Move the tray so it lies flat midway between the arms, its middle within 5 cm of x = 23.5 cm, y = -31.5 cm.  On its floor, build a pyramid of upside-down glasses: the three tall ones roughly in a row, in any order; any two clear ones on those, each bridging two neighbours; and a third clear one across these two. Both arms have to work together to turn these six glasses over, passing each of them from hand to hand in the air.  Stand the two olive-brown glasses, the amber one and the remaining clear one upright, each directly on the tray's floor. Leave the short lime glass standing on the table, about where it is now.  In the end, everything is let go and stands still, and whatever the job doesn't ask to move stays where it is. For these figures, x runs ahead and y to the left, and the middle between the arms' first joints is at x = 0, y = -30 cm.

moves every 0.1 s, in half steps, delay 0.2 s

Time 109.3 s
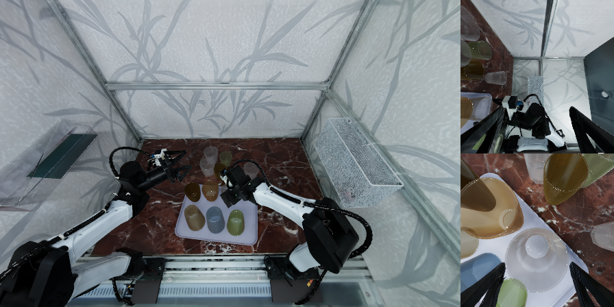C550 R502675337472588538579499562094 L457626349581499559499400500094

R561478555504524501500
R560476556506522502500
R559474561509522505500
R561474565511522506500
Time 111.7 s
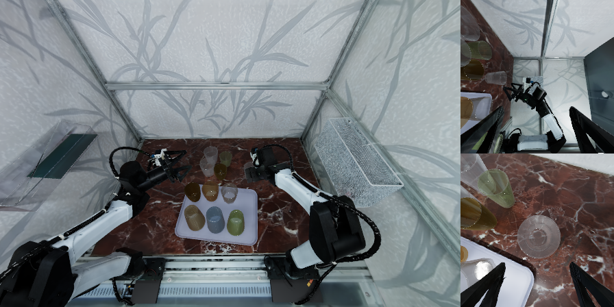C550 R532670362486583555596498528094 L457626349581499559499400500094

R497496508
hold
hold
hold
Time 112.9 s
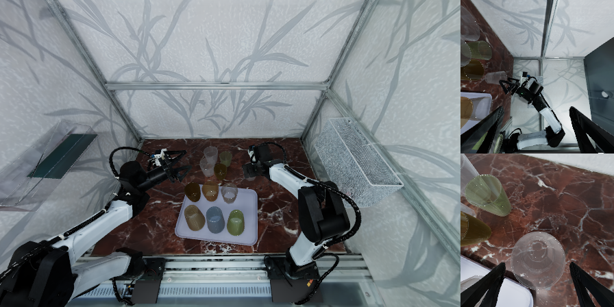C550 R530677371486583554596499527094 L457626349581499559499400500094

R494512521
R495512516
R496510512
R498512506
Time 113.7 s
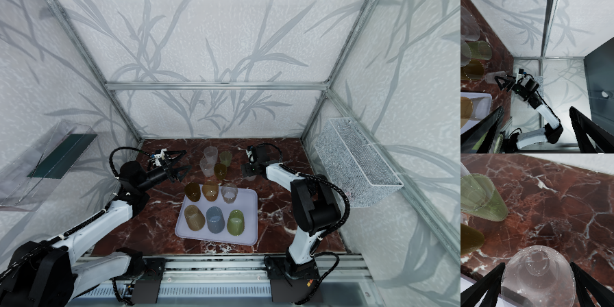C550 R528681375485581557596499527094 L457626349581499559499400500094

R503518490
R504518488
R503518487
R503520487
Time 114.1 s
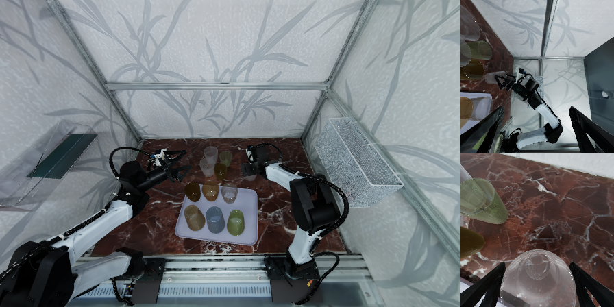C550 R528681377484580558596499527094 L457626349581499559499400500094

R503518487494500498500
R504516488
R502510494
R502506494
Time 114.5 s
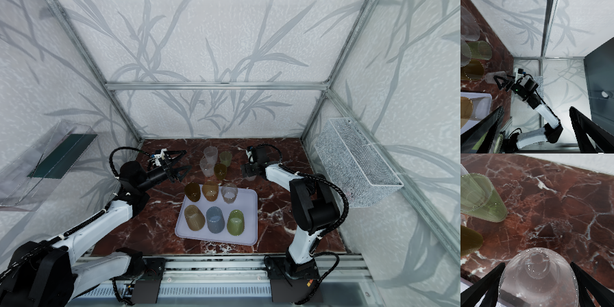C550 R528683376485580557596499527094 L457626349581499559499400500094

R501504496
R501502496
hold
hold
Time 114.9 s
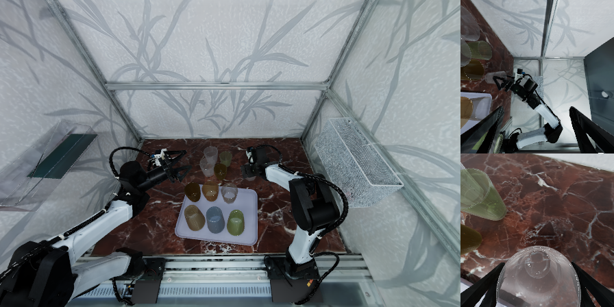C550 R528683375485581557596499527094 L457626349581499559499400500094

R500500497498500499475
R500500497498500499475
R501500498500500500487
R501500498500500500489
R501500498500500500489
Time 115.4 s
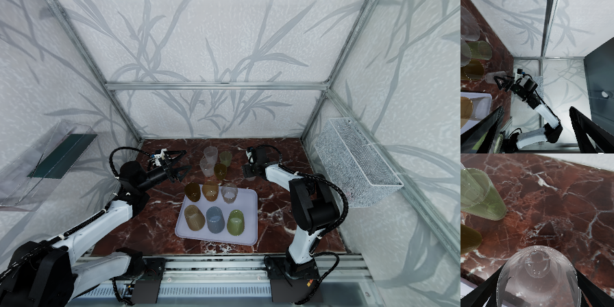C550 R528683375485581557596499527081 L457626349581499559499400500094

R498500499500500500489
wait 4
R501480498499500504490 L502500501
R500460497498500509490 L503502502
R488442496497502523490 L505504506
R476422494496504538490 L507504510
R463406499499506550490 L511504516
R450392506503506558490 L513500520
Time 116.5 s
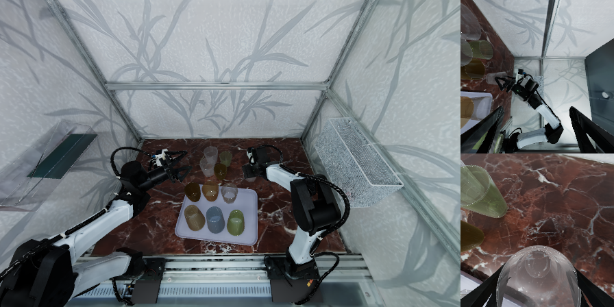C550 R528683372481583552597506526081 L458629350581501558499400502094

R440386509505506562490 L514496524508498499500
R437386510507506563490 L512492530511498499500
R435388505505506565490 L517484531514498498500
R435388505507506566490 L520476533515498497500
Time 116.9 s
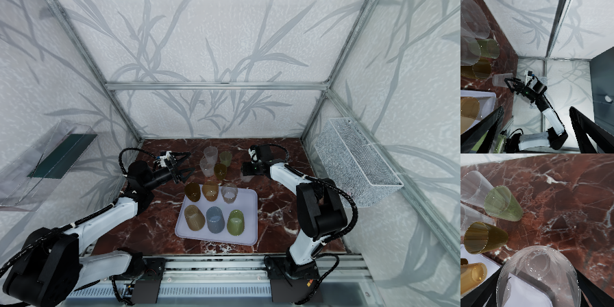C550 R522675370464579550593530519081 L460635352581504558500400507094

R432388506510506566490 L528464526518500496500
R432390503510506566490 L532458524518498496500
R432394500508506565490 L522458517518498496500
R430394499508504565490 L510460513515498497500
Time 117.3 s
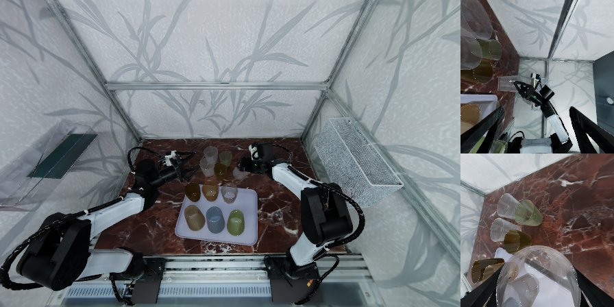C550 R515667369448569550583555511081 L465637356581505558500400507094

R428388498510504566490 L499464512515498497500
R428384498511504567490 L500464510512498497500
R431378497513504568490 L500464510512498497500
R433374499515504569490 L500464510512498497500
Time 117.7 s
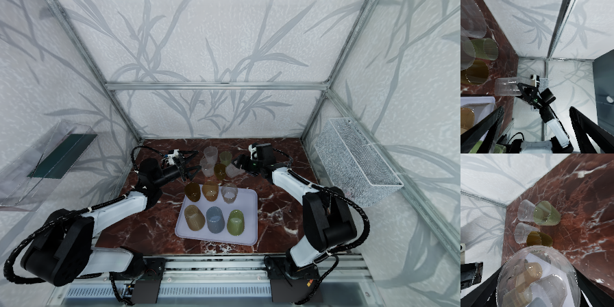C550 R507661366435556551566575502081 L466636356581504558500400506094

R434370497516504568490 L499470507511498499500
R438366495516504568490 L499482504508498499500
R454378500520502553490 L499494502
R460378499522502550490
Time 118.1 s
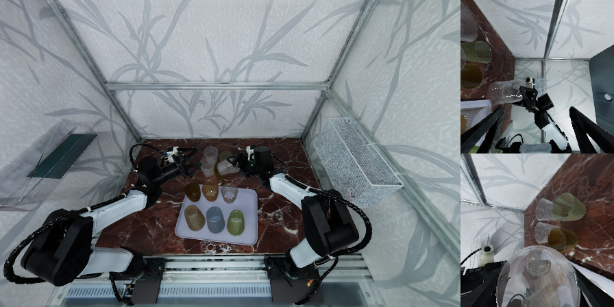C550 R499654365425540553544590494081 L466632358581500559499400501094

R466382499522502547490
R465388496521502544490
R474398498523502536490
R482402501523504533490
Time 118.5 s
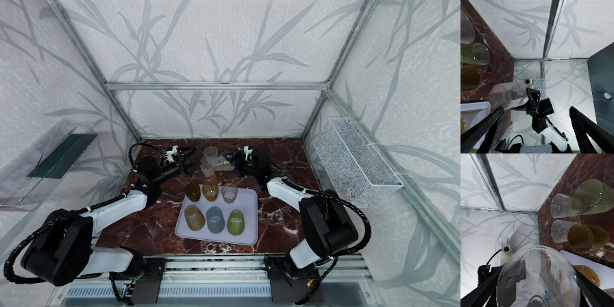C550 R494649364421528555528596492081 L466631358581499559499400500094

R484408501522504530490
R484412501521504529490
R484414498522504527490
R486418499520504526490
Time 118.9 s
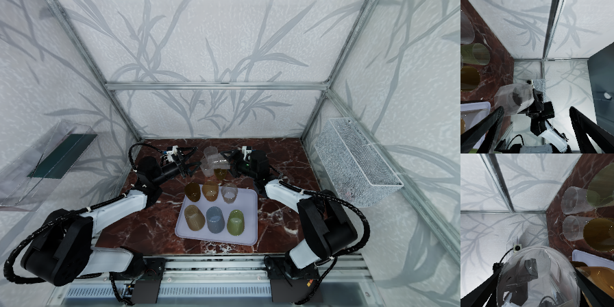C550 R491644363419519556517598491081 L466631358581499559499400500094

R488420499522504524490
R490422500520504523490
R493430502521504519490
R496436502522502514490
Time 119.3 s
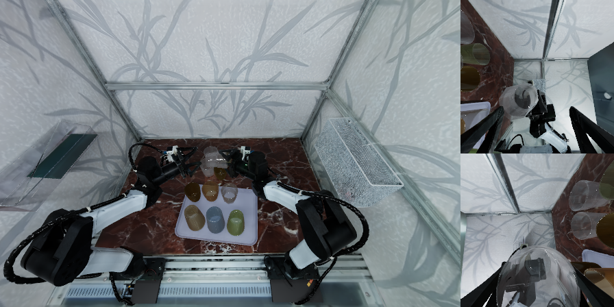C550 R488641362419512557508599490081 L466631358581499559499400500094

R499442502521502512490
R499444502520502510490
R499446502520502510490
R497446500521502509490
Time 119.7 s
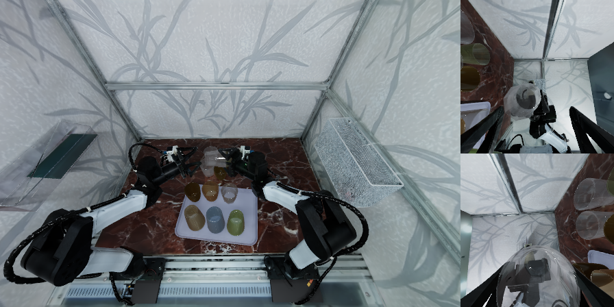C550 R488639362419510558505599490081 L466631358581499559499400500094

R497448500519500507490
R498456499517500508490
R500464500514500505490
R500472500510500503490
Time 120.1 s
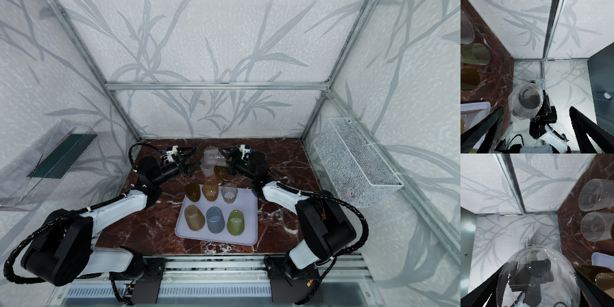C550 R488636363419506559503600494081 L466631358581499559499400500094

R500480500506500502490
R500486500
R500490500
R499494502
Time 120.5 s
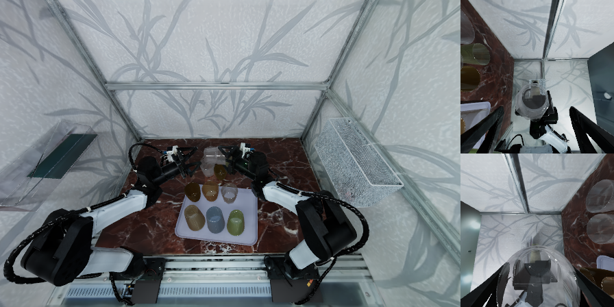C550 R488634363419502559501600498081 L466631358581499559499400500094

R499496502
R499496502
hold
hold
hold
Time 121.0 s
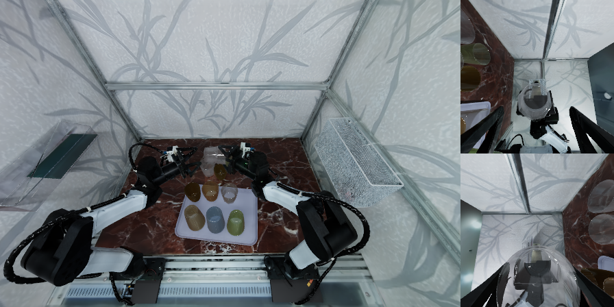C550 R488633363419502559501600499081 L466632358581499559499400500094

hold
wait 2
L514500505
L530502510
L543500516
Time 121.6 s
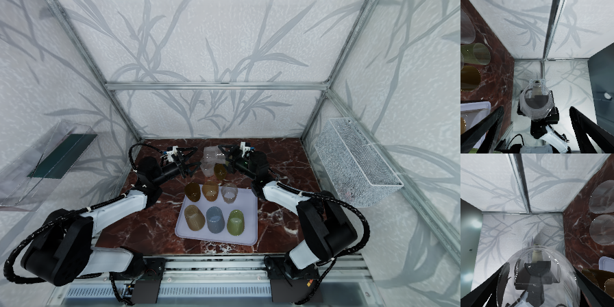C550 R488632363419501559501600499081 L466632358581499559499400500094

L543486520
L536468523508498496500
R498502496 L533464520508498496500
R493502492 L532470514508500496500
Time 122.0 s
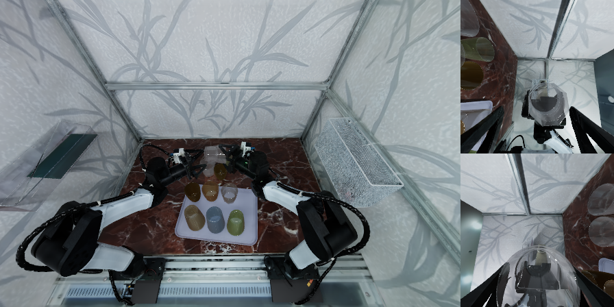C550 R488632364421501561501600499081 L472636359581503559500400504094

R496502495 L525472514508500496500
L516474515507498498500
L513472515507498498500
L514476511507498498500
